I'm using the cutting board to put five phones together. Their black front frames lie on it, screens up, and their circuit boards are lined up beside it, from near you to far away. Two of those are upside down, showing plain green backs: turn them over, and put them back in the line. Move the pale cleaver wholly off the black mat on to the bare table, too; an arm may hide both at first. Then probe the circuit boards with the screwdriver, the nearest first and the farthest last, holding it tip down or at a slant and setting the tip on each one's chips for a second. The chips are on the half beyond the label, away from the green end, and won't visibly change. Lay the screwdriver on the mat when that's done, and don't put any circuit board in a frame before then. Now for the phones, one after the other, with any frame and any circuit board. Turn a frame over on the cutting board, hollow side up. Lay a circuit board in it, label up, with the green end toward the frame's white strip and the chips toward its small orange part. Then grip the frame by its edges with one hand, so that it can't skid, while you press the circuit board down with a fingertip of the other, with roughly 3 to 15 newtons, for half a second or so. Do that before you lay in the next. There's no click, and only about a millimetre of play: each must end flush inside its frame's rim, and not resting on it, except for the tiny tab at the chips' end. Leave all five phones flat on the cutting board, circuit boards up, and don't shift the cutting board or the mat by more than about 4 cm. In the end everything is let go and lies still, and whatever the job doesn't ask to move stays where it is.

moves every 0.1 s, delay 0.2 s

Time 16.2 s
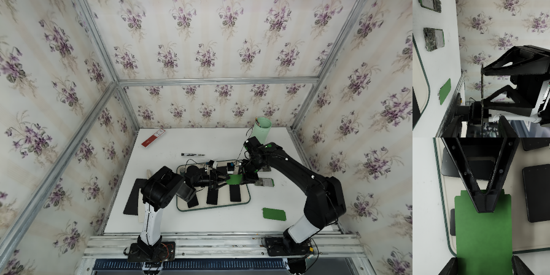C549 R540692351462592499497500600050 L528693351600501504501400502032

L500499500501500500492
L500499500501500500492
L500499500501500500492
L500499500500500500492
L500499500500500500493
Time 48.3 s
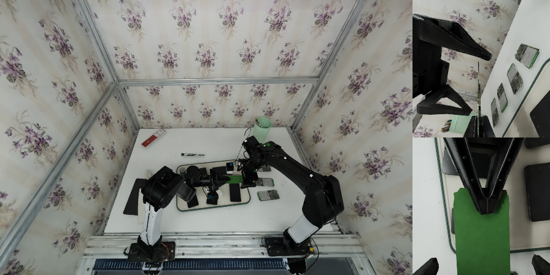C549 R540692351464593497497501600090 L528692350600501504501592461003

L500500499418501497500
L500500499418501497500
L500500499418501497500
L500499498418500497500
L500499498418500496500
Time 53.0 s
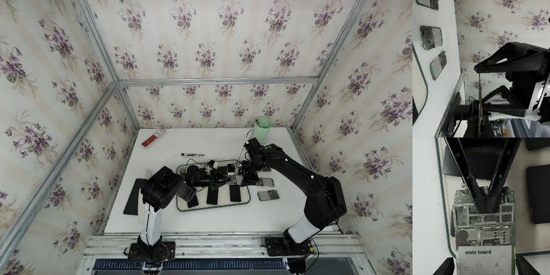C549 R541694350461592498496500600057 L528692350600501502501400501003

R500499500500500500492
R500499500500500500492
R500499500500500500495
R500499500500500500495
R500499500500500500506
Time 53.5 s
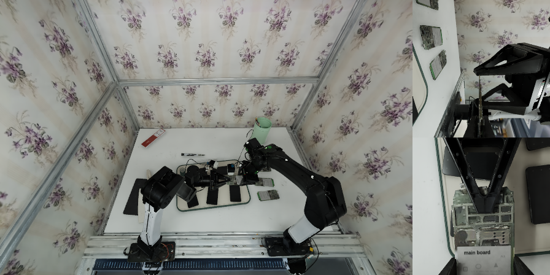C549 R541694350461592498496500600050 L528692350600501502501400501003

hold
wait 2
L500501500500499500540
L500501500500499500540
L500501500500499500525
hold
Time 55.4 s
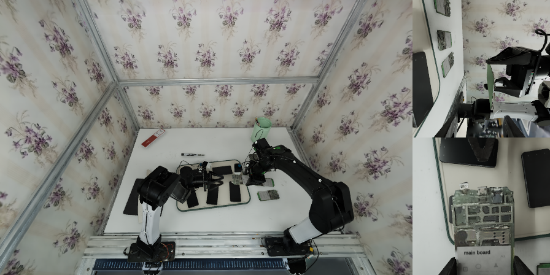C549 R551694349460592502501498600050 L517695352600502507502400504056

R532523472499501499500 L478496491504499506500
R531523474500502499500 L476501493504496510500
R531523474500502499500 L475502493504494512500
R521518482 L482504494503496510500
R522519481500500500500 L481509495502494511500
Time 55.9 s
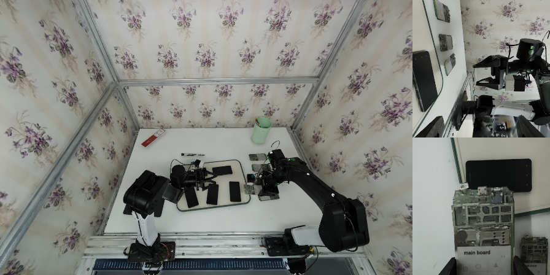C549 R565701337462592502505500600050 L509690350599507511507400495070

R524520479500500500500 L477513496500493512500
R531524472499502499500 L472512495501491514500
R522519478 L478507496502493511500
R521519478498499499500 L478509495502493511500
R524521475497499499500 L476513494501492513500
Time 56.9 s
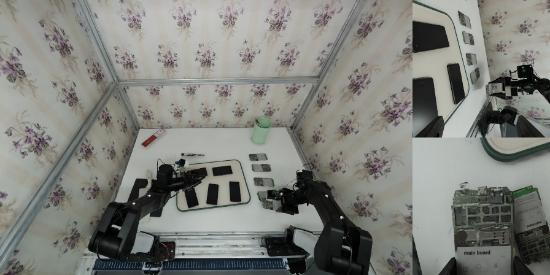C549 R584711324463592510515496599050 L493688349591526533532407484070

R508530485496497499500 L469510492502490515500
R503528493498496499500 L466513491502489517500
R501525493497497499500 L458513491503486519500
R501519493497498499500 L456511490505485521500
R501512495497499499500 L455513489502487522500
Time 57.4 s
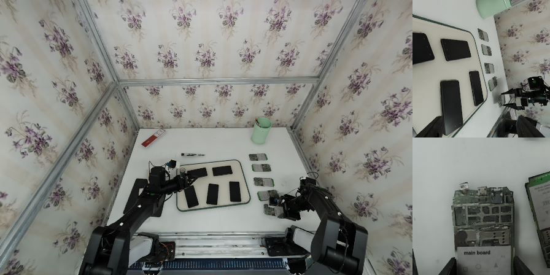C549 R587720320462592508514497599050 L482687349580536548549415482070

R500510492496499499500 L454516488499489523500
R499510490495500500500 L453516488494495525500
R499509489494500500500 L454511488492500526500
R498509488494500500500 L455504488490505526500
R499508490495500500500 L457506483488508526500
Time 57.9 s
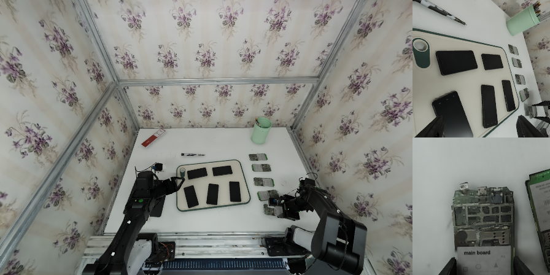C549 R588722321463592509513495599050 L462688348557553563574434488070

R500505493497500500517 L459509479485509526500
R500502497498500499517 L461509476485510526500
R501500499499500500512 L461507476485510525500
R500500500 L459505477485510525500
L460504478485509524500
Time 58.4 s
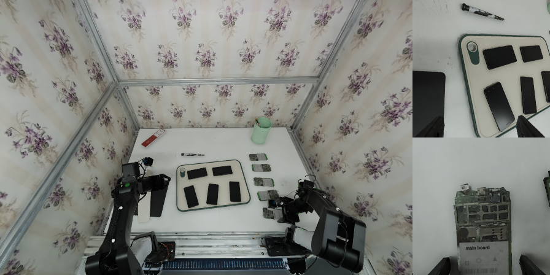C549 R588723318463593505513500599067 L443688348539575554591460490070

L464503479486508522500
L471503480488507518500
L476502482489506515500
L480501484490505512500
L483499486491504510500
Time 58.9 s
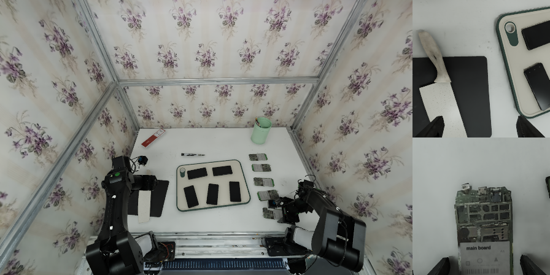C549 R588724318463593505513500599067 L430688345521587544598483486070

L486499487493503508500
L489499488493502506500
L492499489494502504500
L492498491494501504500
L492497491495501504500
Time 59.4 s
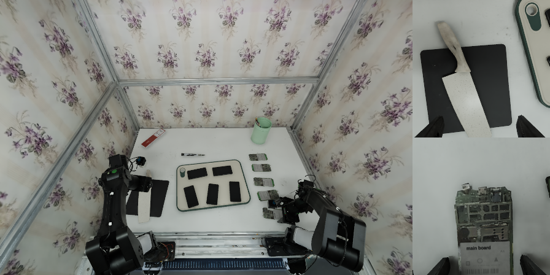C549 R588724318463593505513500599067 L423689343510592537598496483070

L492497491495501504500
L495498491495501502500
L498498491496500500500
L501498492496500499500
L502498492497500499500
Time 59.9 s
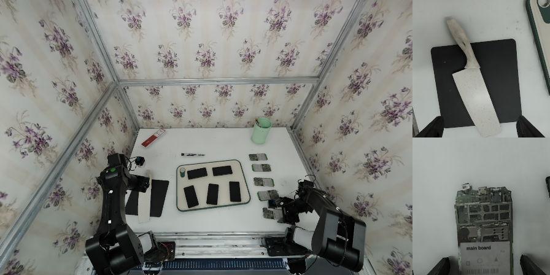C549 R588724318463593505513500599067 L420689343505593535598501482070

L502498492497500498500
L502497492497500498500
L502497494498500498500
L503498496
L503500497
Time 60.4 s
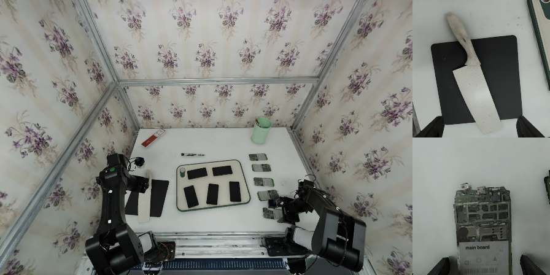C549 R588723318463593505513500599067 L420688342505594533598501482070

L502500499
hold
hold
hold
hold
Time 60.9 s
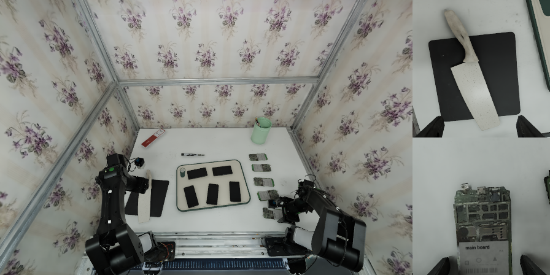C549 R588723318463593505513500599067 L420688341506595532598500482070

hold
hold
hold
L499504505501498501495
L498509509501496501495
L497520519502492501492
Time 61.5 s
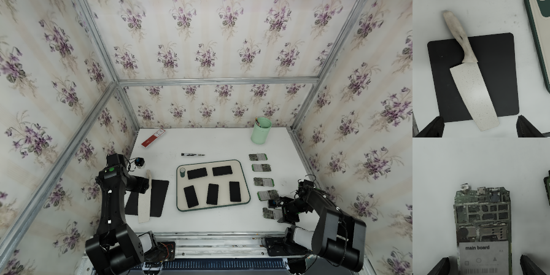C549 R588723318463593505513500599067 L420688341507594532598499481069

L495532525501488500492
L496534524500488500492
L493534528501486501492
L491532531504485502493
L491534533504484502500
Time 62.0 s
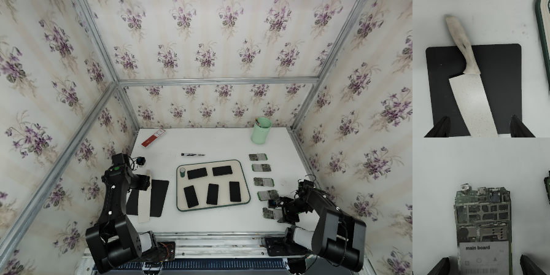C549 R588723318463593505513500599067 L420696348505594534600498491054

L493526523503488502500
L493522522503488502500
L493519520503489503500
L495522518502490502500
L496523514500491502500
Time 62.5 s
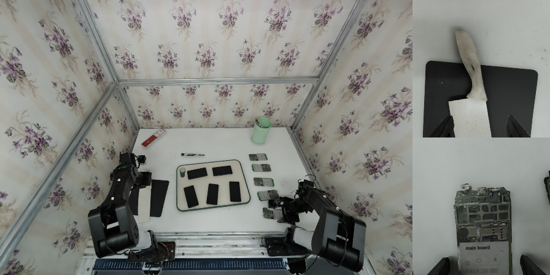C549 R588723318463593505513500599067 L418704358500592539600499503051

L496519511500492502500
L496516510501493502500
L497513506500494502500
L498513504500495502500
L499514503499495502500
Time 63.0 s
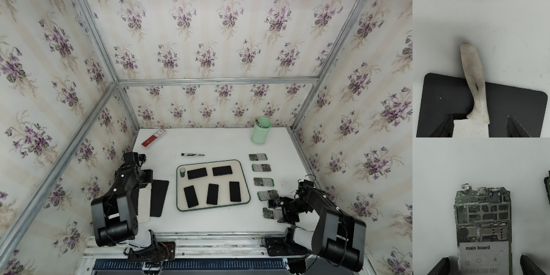C549 R588723318463593505513500599067 L417709362497592540600499510051

L499516504499495502500
L499518504498495501500
L499516502498495501500
L499513500498496501500
L500510499499497502500
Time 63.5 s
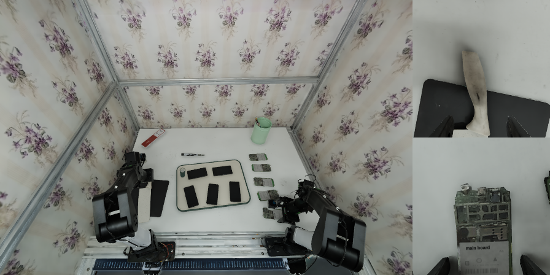C549 R588723318463593505513500599067 L416711365496591541599498514051

L500509499499498502500
L500510498498498502500
L500510497498498502500
L500509497498498501500
L500506497
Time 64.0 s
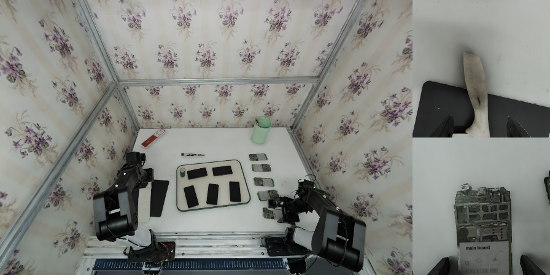C549 R588723318463593505513500599067 L416712365494591541599499515051

L499502500
hold
hold
hold
hold
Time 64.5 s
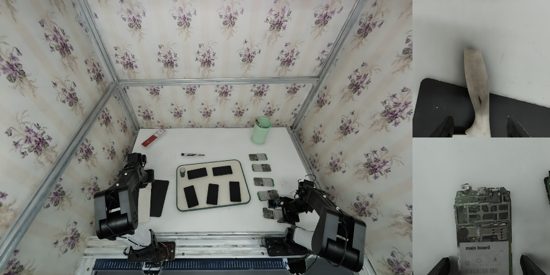C549 R588723318463593505513500599067 L416714364493592540599500517051

L501507500
L502513500
L502518500
L501514501
L500510503
L499506504502501501500
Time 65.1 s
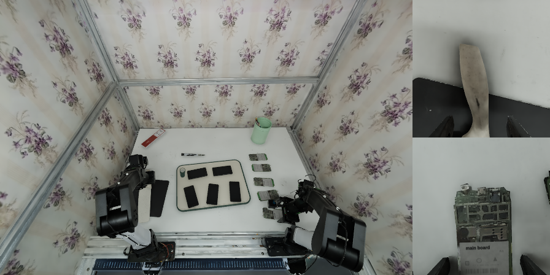C549 R588723318463593505513500599067 L417719364494592538599500516051

L500507503
L500509501
L500509501
L500507501
L499504501
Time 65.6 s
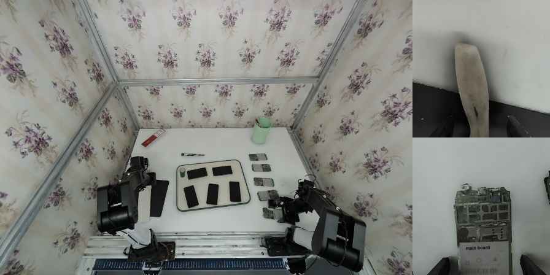C549 R588723318463593505513500599067 L417721364494592539599500516051

L499502501
hold
hold
L500502499
L500502499
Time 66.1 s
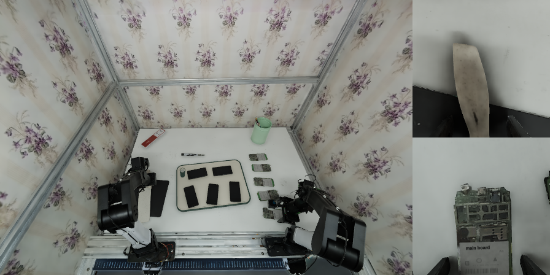C549 R588723318463593505513500599067 L417723365493591540599500516051

L500502499
hold
L500500500500501500460
L500500500500501500460
L500500500500500500469
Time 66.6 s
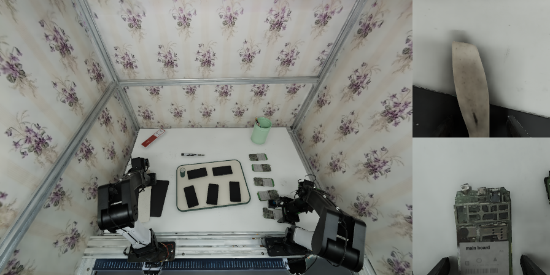C549 R588723318463593505513500599067 L417723365493592540599500516032

L500500500500500500480
L500500500500500500481
L500500500500500500481
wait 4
L500490500
L500480500
L500462500
L500445500
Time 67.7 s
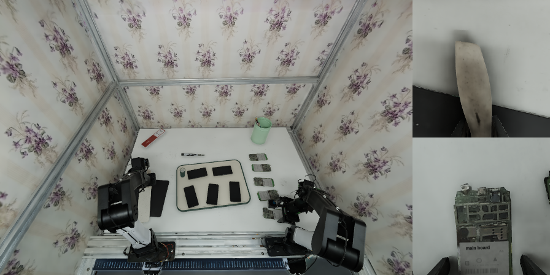C549 R588723318463593505513500599067 L417723364494592539599500516021

L501446511502501501490
L504457519503502501490
L511477527
L516491532499503500490
L516496539499502499490
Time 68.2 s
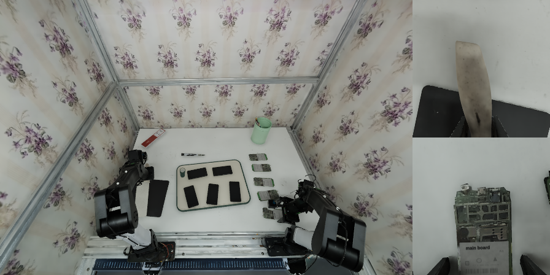C549 R588723318463593505513500599067 L418710368494591541599501514021

L514493543501502500490
L513489546
L513488547503501500490
L510488536
L510490534501500500490
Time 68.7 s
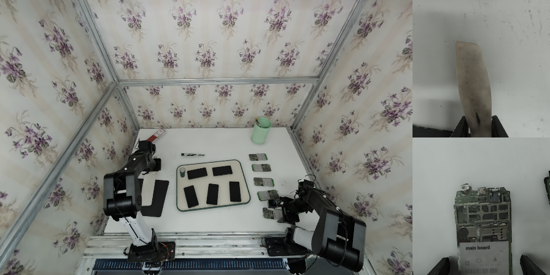C549 R588723318463593505513500599067 L426712385498592539600500506021

L511491535501500500490
L514491542
L512491534501500500490
L512490533501500500490
L511490534500500500490
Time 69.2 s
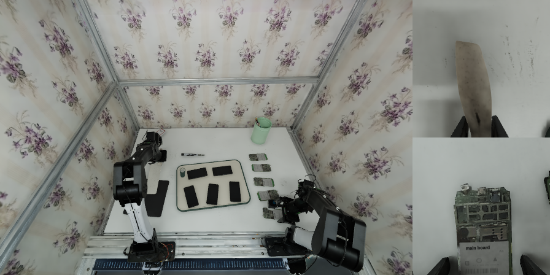C549 R588723318463593505513500599067 L430713398499592539600500502021

L513490541501500500490
L511491533
L513492530500501500490
L513492531
L514491540500501500490
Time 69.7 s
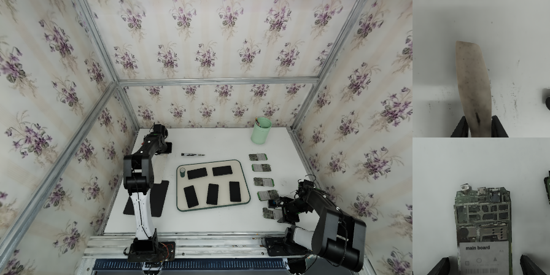C549 R588723318463593505513500599067 L436714413501592540600500498021

L511492529
L511495523499501499490
L510498518
L507496517
L505503507
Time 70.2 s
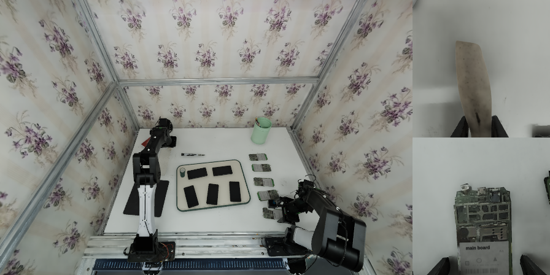C549 R588723318463593505513500599067 L441715427502591541600500495021

L504507496
L502508497
L501505500
L501501504
L501498506503499500490
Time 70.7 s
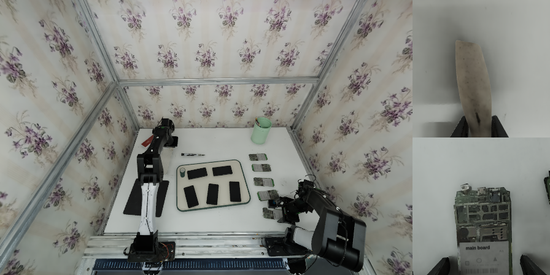C549 R588723318463593505513500599067 L442721427502593537600500494021

L501502505503499500490
L501503504
L502502503
L501499504
L501500505
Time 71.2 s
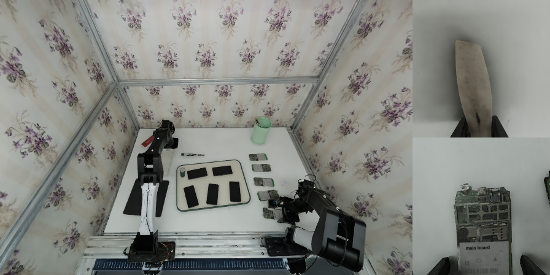C549 R588723318463593505513500599067 L442723428502593537600500494021

L501500502
hold
hold
hold
hold
